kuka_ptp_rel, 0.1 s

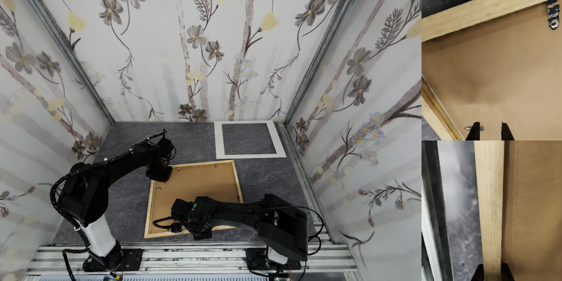R joints 69 99 60 -51 0 -27, 101 -33 26, 0 -1 -100, 100 10 0, 13. L joints -25 108 77 -59 1 -14, 313 162 48, 0 0 -100, -20 -98 0, 18. Camera -60 -60 803, 64 -1 -77, -1 -100 1

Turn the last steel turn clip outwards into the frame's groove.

R: GRIP(0.0)
L: PTP_REL {A1 0.39, A2 -1.32, A3 -1.70, A4 0.32, A5 -0.05, A6 1.87}
L: GRIP(16.3)
